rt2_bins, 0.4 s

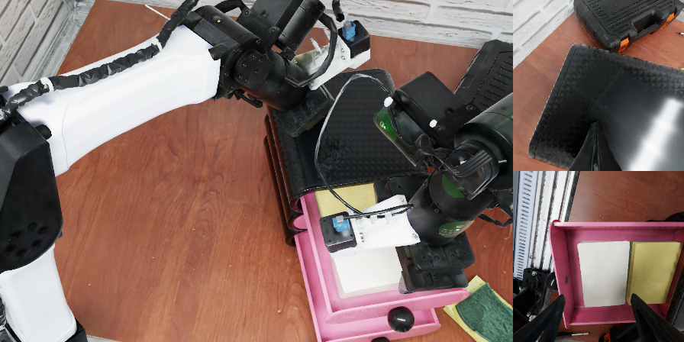R 173 -99 201, -2 15 -99, 94 34 4, 80. L 368 15 201, 37 -50 -79, -80 -60 0, 0. Camera -101 24 766, 53 9 -84, 18 -98 1

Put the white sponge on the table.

0 128 128 128 127 129 129 33 128 128 128 128 129 129 255
